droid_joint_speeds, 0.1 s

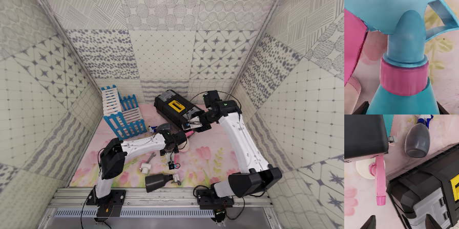R joints 12 88 100 -80 -19 -99, 310 -183 276, 27 40 -88, 85 32 41, 52. L joints -59 121 97 -61 -13 112, 246 -42 63, 21 3 -98, -15 99 0, 66. Camera -47 -60 802, 64 -1 -77, 0 -100 0

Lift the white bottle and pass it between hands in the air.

[0.00, 0.00, 0.00, 0.00, 0.00, 0.00, 0.46, -0.11, -0.17, -0.07, -0.04, 0.04, -0.38, 0.74]
